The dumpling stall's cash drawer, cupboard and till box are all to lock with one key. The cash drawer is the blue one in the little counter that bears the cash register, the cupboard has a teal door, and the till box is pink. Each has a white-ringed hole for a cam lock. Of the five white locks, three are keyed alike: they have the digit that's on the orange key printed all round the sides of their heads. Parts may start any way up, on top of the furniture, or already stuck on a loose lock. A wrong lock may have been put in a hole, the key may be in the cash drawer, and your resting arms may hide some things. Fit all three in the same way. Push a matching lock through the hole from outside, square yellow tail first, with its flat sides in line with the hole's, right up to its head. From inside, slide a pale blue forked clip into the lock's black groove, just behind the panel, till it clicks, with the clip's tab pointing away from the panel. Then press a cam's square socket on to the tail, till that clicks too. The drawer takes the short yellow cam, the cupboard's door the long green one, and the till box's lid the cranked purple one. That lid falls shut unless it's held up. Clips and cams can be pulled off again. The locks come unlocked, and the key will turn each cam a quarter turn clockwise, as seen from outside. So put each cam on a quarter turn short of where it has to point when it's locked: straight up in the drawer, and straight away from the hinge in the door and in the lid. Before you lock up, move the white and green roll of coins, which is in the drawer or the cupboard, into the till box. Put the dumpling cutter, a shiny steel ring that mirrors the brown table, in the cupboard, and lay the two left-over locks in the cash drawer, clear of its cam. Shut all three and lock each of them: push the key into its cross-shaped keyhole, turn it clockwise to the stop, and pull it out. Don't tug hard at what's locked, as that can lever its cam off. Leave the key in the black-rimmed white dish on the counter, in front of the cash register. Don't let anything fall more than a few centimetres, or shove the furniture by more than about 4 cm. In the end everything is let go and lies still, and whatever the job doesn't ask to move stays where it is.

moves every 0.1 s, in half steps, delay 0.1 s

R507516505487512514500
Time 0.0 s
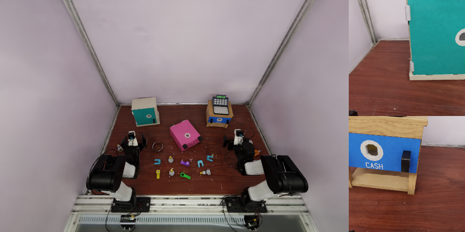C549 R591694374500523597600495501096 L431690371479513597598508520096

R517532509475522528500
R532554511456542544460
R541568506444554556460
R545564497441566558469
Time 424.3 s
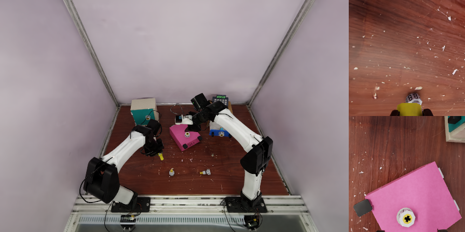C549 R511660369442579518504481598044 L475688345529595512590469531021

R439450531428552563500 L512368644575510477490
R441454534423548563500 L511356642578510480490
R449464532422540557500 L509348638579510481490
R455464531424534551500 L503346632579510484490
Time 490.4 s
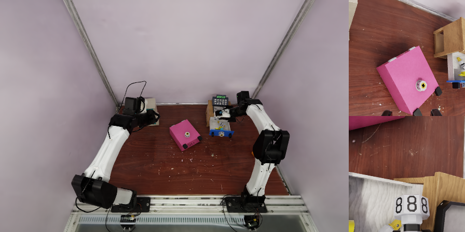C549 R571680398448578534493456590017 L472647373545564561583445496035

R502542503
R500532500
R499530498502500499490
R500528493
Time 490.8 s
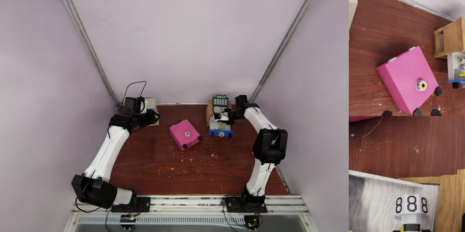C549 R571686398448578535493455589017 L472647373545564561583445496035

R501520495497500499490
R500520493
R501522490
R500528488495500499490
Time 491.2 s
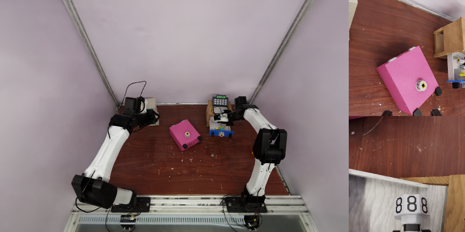C549 R571688399448578535492455589017 L472647373545564561583445496035

R501530486493500500490
R500524488
R501520490
R501518490
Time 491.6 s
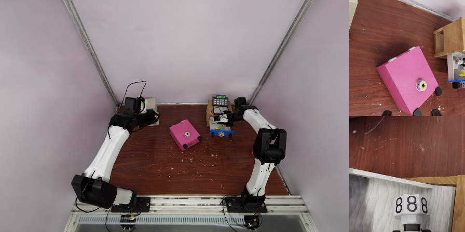C549 R571690398448578534492456589017 L472647373545564561583445496035

R501516490
R500516488
R500516488
R499514491
R500506496
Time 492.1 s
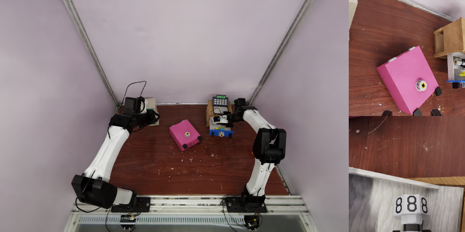C549 R571691397448579533492457590017 L472647373545564561583445496035

hold
hold
R502500499500502500514
R500500500500500500513
R500500500500500500511
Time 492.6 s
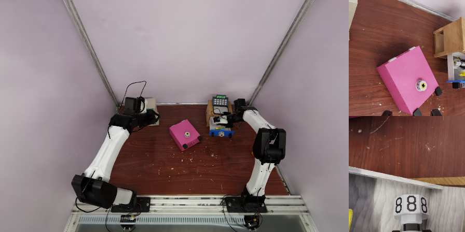C549 R571692397448579533492458590029 L472647373545564561583445496035

hold
hold
hold
hold
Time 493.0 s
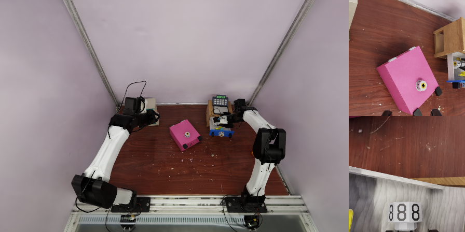C549 R571692397448579533492458590029 L472647373545564561583445496035

hold
R508476491
R516452479502498499500
R520436479503502498500
R525420483505506497500
R528408493510526494500
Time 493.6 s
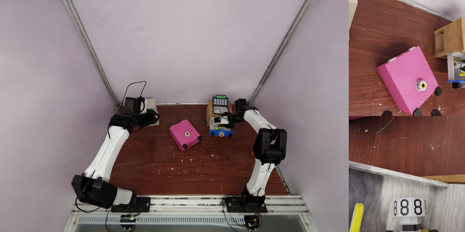C549 R573689395448580531493459591029 L472647373545564561583445496035

R532410500512546488500
R533418490513574490500
R538430482512594493500
R531440470516604504500
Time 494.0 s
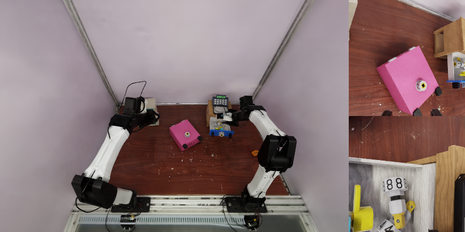C549 R577679391461580546514456589029 L472647373545564561583445496035

R530438471525608511500
R534446466531610521500
R536448467536610530500
R537456469543606538472
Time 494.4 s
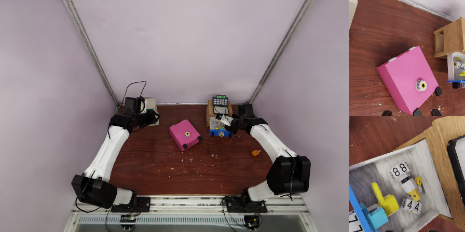C549 R578676380483575564553452570029 L472647373545564561583445496035

R537464469547604545472
R535474473551596551490
R534478475553592555500
R530492487550582554500
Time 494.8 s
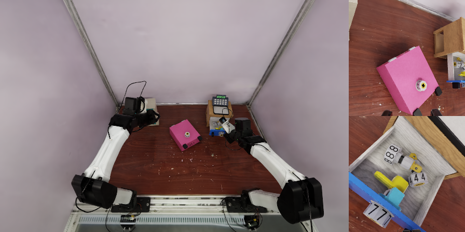C549 R579679372498566575581457540000 L472647373545564561583445496035

R526502497549572552500
R523502503547562549500
R519496505545554546500
R514482513545546541500
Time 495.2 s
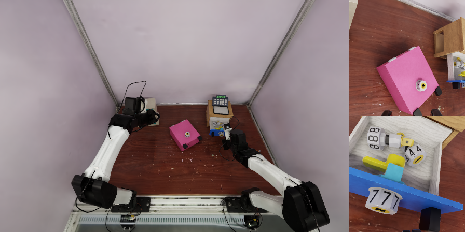C549 R581689367510557581596474506000 L472647373545564561583445496035

R513476518543542538500
R514480520540538537500
R511484519536534534500
R511490515528528528500
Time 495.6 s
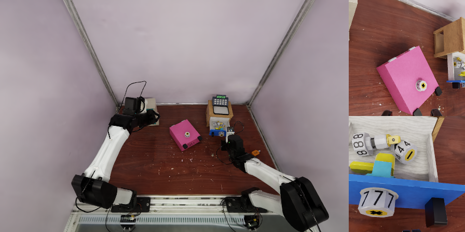C549 R581693367514550586599490490000 L472647373545564561583445496035

R510494513523522519500
R511484510520518514500
R509480508517514509500
R509472508517512506500
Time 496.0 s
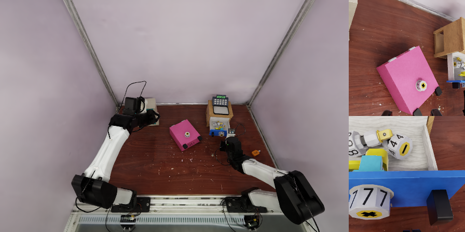C549 R581695368515549586599497485000 L472647373545564561583445496035

R509472508516512504500
R508474507514510504500
R510478506513510502500
R509480504510508501500
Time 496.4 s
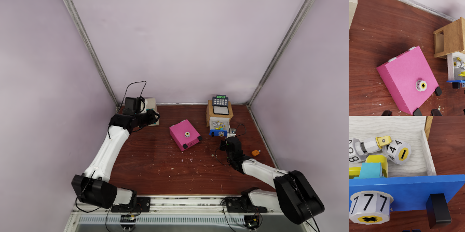C549 R581694369516546587599499483000 L472647373545564561583445496035

R506484503507506500500
R503490501505504501500
R502492499
R500496500
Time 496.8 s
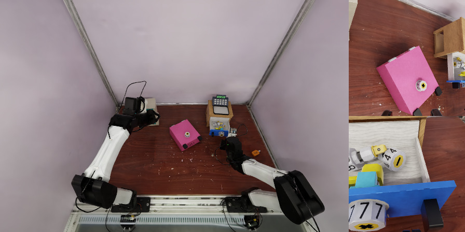C549 R582692369518543588598500480000 L472647373545564561583445496035

hold
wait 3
R498496520500498500500
R496494541502496499500
R498494564
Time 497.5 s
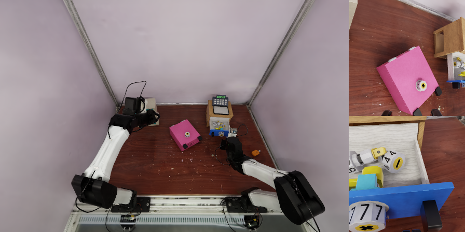C549 R582692370518543589598500480000 L472647373545564561583445496035

R499492577
R501488581
R499488582502494499500
R500488583502494499500
